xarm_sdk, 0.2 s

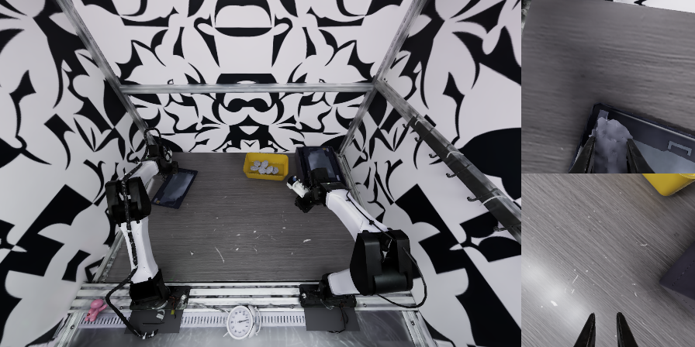R 336 -231 102, 32 31 -90, 68 -73 -1, 21. L 588 424 30, 55 8 -83, 15 -99 0, 29. Camera -49 -55 801, 62 -1 -78, -1 -100 1
right.set_servo_cartesian([336.4, -230.5, 102.2, -179.6, -26.4, 42.5])
right.set_gripper_position(186)
left.set_servo_cartesian([587.5, 423.9, 30.5, 179.8, -33.5, 8.4])
left.set_gripper_position(258)

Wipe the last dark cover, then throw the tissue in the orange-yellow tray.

right.set_servo_cartesian([336.7, -230.5, 102.3, -179.6, -26.4, 42.6])
right.set_gripper_position(192)
left.set_servo_cartesian([584.0, 421.9, 17.8, 180.1, -33.5, 9.4])
left.set_gripper_position(0)
